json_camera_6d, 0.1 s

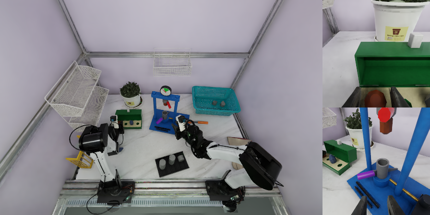R 87 105 832, -53 -46 71, 84 -42 35, 29. L -308 104 960, -2 -60 80, 100 -1 2, 39. Camera 869, 0 -63 -77
{"right": {"position": [0.087, 0.105, 0.832], "rotation": [-0.142, -0.780, -0.609, 0.838, -0.423, 0.345], "gripper": 0.029}, "left": {"position": [-0.308, 0.104, 0.960], "rotation": [-0.002, -0.799, -0.602, 1.000, -0.014, 0.015], "gripper": 0.039}}

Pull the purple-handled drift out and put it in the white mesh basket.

{"right": {"position": [0.087, 0.106, 0.832], "rotation": [-0.144, -0.781, -0.608, 0.838, -0.423, 0.345], "gripper": 0.028}, "left": {"position": [-0.309, 0.103, 0.957], "rotation": [0.000, -0.794, -0.608, 1.000, -0.013, 0.017], "gripper": 0.043}}
